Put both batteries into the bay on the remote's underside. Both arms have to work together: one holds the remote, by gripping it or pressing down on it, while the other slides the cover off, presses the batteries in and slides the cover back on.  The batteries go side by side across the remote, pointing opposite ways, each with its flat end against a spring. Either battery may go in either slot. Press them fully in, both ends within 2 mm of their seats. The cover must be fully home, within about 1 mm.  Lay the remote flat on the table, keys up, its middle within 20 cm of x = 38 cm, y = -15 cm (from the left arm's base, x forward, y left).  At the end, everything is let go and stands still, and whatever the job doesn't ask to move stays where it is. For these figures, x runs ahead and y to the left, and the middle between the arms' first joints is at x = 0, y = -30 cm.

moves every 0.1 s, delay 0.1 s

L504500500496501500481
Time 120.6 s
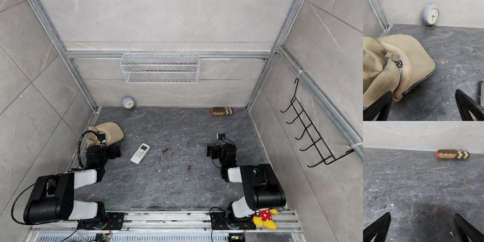C550 R549703377488542590599501513096 L397701374494546589600498508097

L508501499493503500481
L518500499485506500489
L526494502480509501500
L533493502474512502500
L535500496468513504500
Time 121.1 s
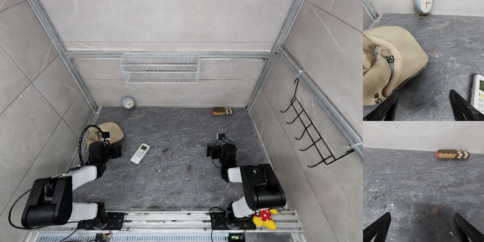C550 R549703377488542590599501513096 L403701374500558581600498502079

L535509488462514505500
L534517482459514507500
L533520478457514508500
L532518476458515509500
L532514476459515510500
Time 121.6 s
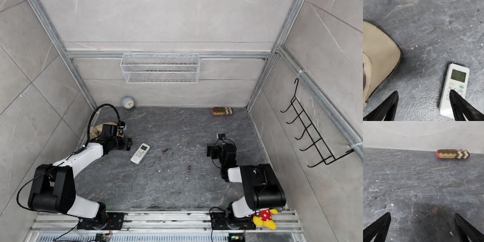C550 R549703377488542590599501513096 L419700377509585553599500483079

L530511475460516511500
L527510474462515512500
L523510473464514512500
L513512473471510510500
L505512474477507508500
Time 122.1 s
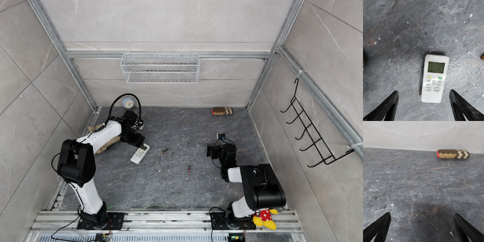C550 R549703377488542590599501513096 L434703376505599515593500464079

L497509476484504506500
L495505482489503504500
L496501488493502503500
L496501491495501502500
L497501492495501502500
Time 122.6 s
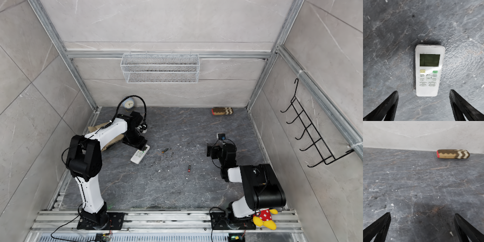C550 R549703377488542590599501513096 L435706372501600502592500460078

L497500493495501502500
L497500493495501502500
L497500493496501502500
L498501494496501502500
L498501495497501501500
L499500497
